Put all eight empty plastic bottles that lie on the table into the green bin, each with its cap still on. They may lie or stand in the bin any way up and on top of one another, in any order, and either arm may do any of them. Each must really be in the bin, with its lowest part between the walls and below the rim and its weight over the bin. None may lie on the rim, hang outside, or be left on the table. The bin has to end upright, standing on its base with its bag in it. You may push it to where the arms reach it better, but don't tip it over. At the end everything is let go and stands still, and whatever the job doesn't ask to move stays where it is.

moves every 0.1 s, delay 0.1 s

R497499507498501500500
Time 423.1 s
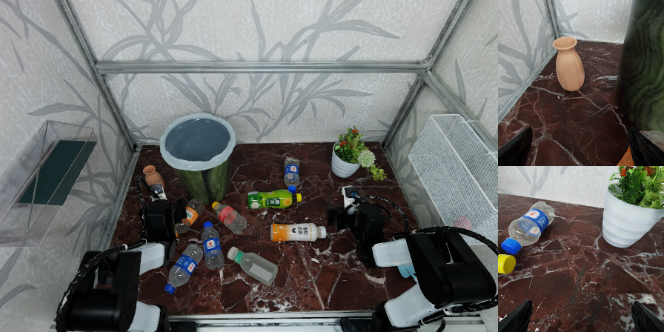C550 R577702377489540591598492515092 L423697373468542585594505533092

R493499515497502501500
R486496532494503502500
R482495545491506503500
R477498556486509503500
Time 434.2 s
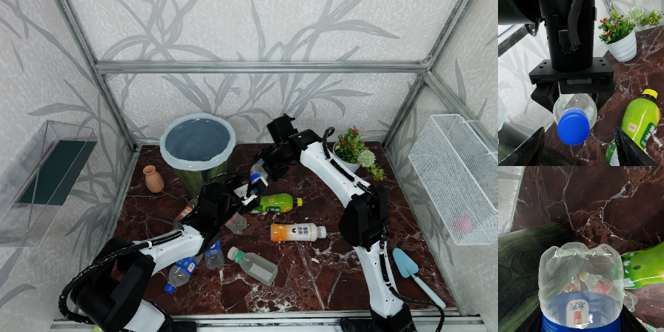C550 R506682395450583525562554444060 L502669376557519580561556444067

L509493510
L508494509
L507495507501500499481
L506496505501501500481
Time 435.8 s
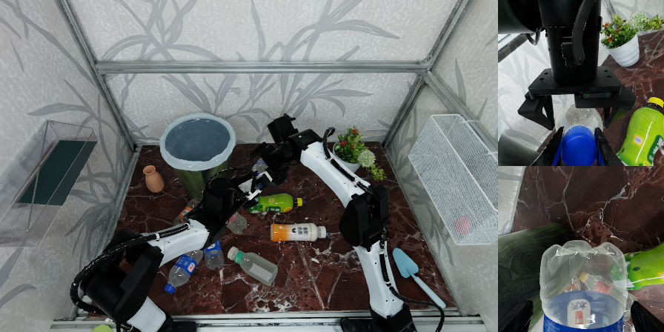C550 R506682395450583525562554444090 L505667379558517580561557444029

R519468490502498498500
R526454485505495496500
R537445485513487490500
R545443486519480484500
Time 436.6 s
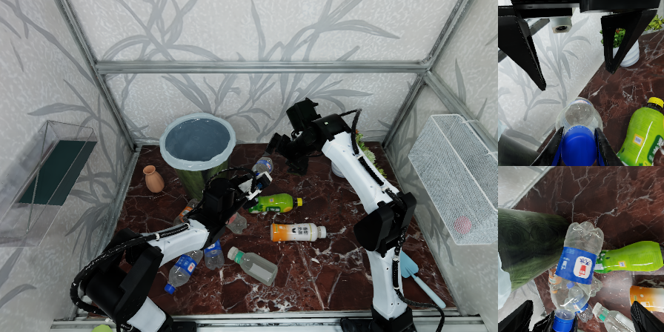C550 R520663388456585528583551477090 L505667379558517580561557444029

R549534461505453472500 L498490504500499500490
R544541461505451474500 L497481509500498499490
R538546460504449476500 L495462520500495499490
R535547462505448478500 L491449528499493499490
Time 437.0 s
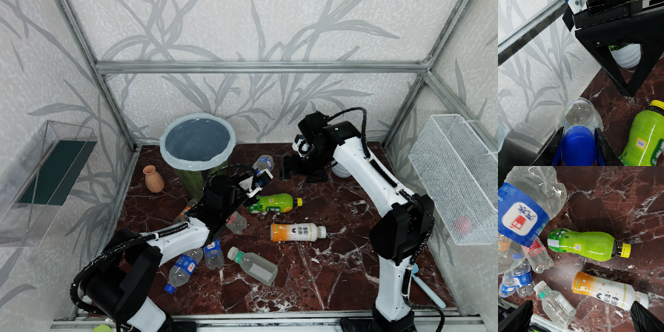C550 R534674376469594513594529518090 L505664381557516580561557445029

R529546467506448481500 L485438534497491500490
R525546469506448482500 L482438536495489501490
R515544471507447484500 L475444534491488503490
R507542473507446485500 L472455534487488505490
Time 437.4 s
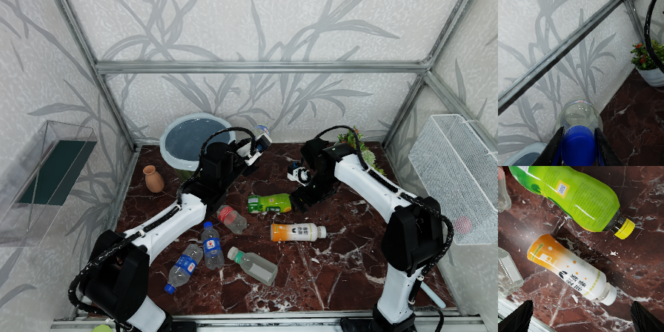C550 R543691363482598501578514562090 L502637392551508586568558454029

R494535477507447488500 L463472528483487508490
R486529483507450491500 L457484523480486510490
R475516491507455497500 L449500509476485512490
R467509495506459502500 L444509500473484513490
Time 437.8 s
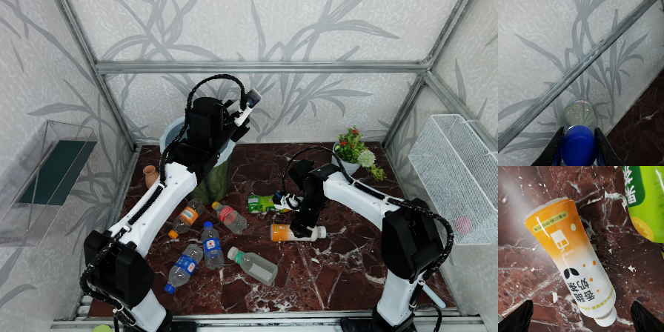C550 R540702354491600499537504593090 L491614402539513591572558461029

R465502499503467505500 L436523488470482515490
R465499501500473507500 L431531480467480516490
R471498503498481507500 L437539476468481515490
R478499501497486506500 L445541476470483514490
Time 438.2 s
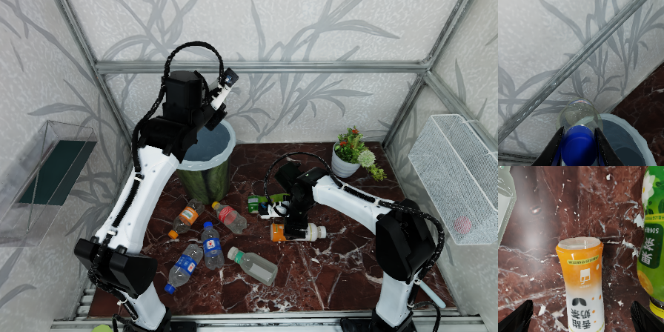C550 R528701354484599503505498600090 L472609400520533592573558464029

R487501498496491503500 L460541479475487512490
R490503496495494502500 L470536483479490509490
R494505495495496500500 L479529487484492507490
R498506495495498499500 L484521491488494505490
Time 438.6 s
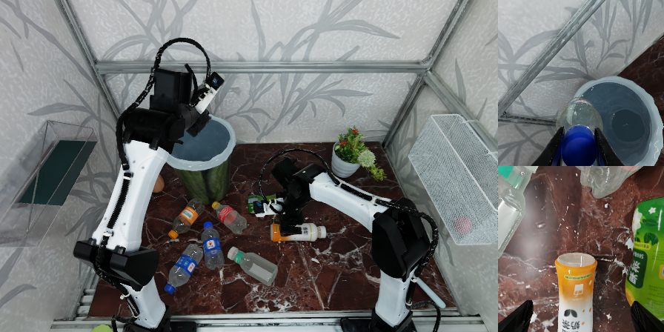C550 R524699356478598502496497600090 L461614395505551586572557462029

R499507495495498498500 L489516494492496504490
R500507495495499498500 L492514496493497502490
R500507495495499498500 L493513498495497502490
R501507495495499498500 L494511498495498501490
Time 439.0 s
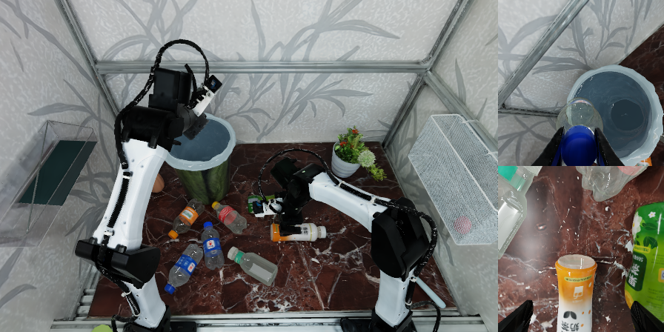C550 R523699356478597502495497600090 L459616393502555583572557461029

R501506495495500498500 L495511499496498501490
R501504495496500498500 L495511499496498501490
R501501496 L497509500497498501490
R501500498 L498509500497499501490
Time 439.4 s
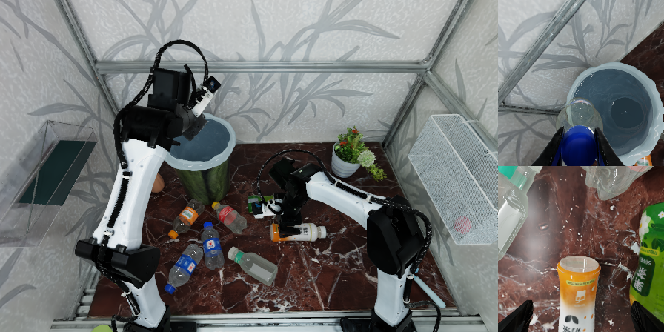C550 R523701355479598498494501600090 L458617393501556583572557461029

L499508500
L500506501
L500503501
hold
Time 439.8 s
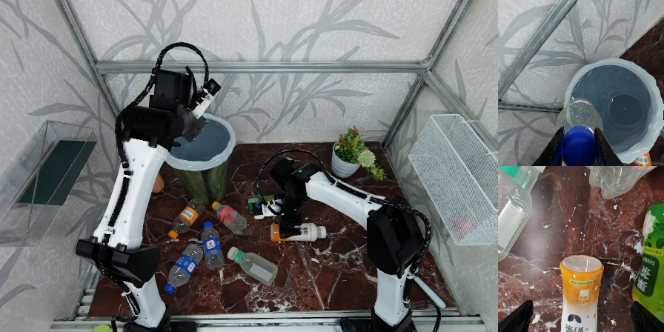C550 R523701354480598497494502600090 L458619393500558581572557460029

hold
L500497499
L500497499
L500497499
L500497499
L500497499
L500497499
L500497499
R499508500500501499500 L499505503499498498507
R498517499500501498500 L499512507496496496500
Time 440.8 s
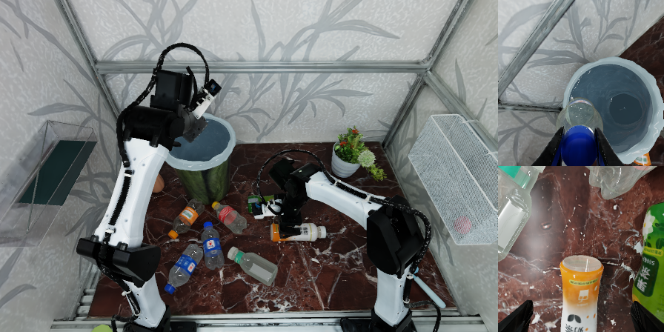C550 R523701355480598497494502600090 L458620393500559581572556459029

R498532499500503495500 L498529515492493491500
R497544497500504493500 L498545523487490488500
R499546497500504493500 L499563530483487484500
R501541500502503495500 L501574533480485481500
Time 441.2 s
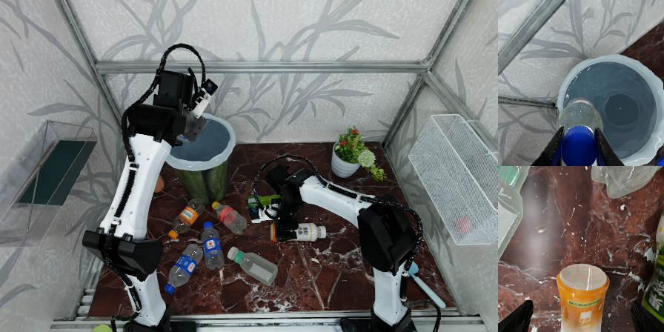C550 R521709354482598496495504600090 L456627398497564577579548462029

R502529503503502498500 L501577532480484479500
R501522504504502499500 L500575530482483478500
R501517504503502499500 L498572526485484480500
R503515502502502498500 L498570524488485482500
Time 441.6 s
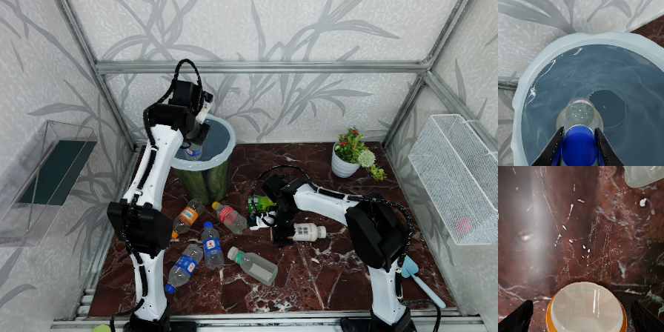C550 R520718353484599496497503600090 L454652409497579562592527470029

R504513501501501497500 L495564521493489485500
R505511499501501497500 L492560520497492488500
R506510498501501497489 L495549516500495491500
R506508498501501497489 L500535514503498494500
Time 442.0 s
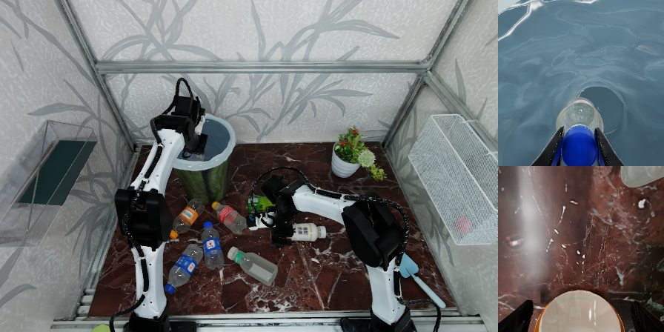C550 R520720354483599497497502600088 L449673413499585552597513481029

R506507498501501497493 L506522511505501495500
R506506498 L507515508505502496500
R506506497500501497476 L507508506504502497500
R505505497500500498476 L508500505504502498500
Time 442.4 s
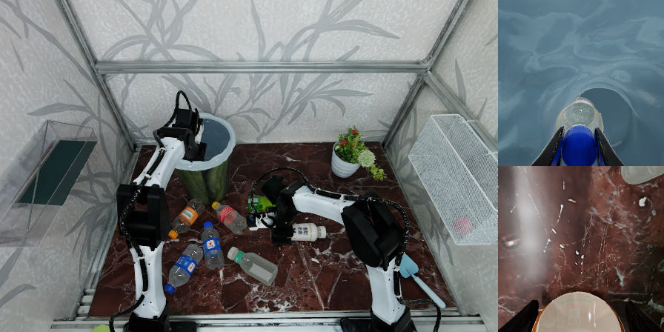C550 R520721354484599498497502600075 L448685415500585552598510484029

R503502499500500499487 L507497504504502498500
R502501499 L506499501502502498500
R502501499500500499460 L505500499
R502501499500500499460 L506498498
